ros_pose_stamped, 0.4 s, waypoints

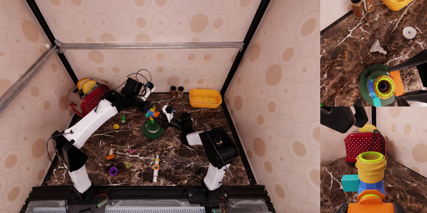R 383 -45 184, 51 86 -1, 86 -51 -2, 45. L 389 4 275, 51 -46 -73, -66 -75 0, 35. Camera -131 -52 878, 64 -1 -77, -1 -100 1
right_pose: {position: {x: 0.3831, y: -0.0448, z: 0.1845}, orientation: {x: -0.622, y: -0.344, z: -0.608, w: 0.353}}
right_gripper: {position: 0.0455}
left_pose: {position: {x: 0.3892, y: 0.0039, z: 0.2751}, orientation: {x: 0.868, y: -0.330, z: 0.346, w: 0.131}}
left_gripper: {position: 0.0347}

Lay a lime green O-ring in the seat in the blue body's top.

right_pose: {position: {x: 0.3830, y: -0.0448, z: 0.1844}, orientation: {x: -0.622, y: -0.344, z: -0.608, w: 0.354}}
right_gripper: {position: 0.0339}
left_pose: {position: {x: 0.4107, y: 0.0370, z: 0.2973}, orientation: {x: 0.871, y: -0.340, z: 0.328, w: 0.134}}
left_gripper: {position: 0.0348}
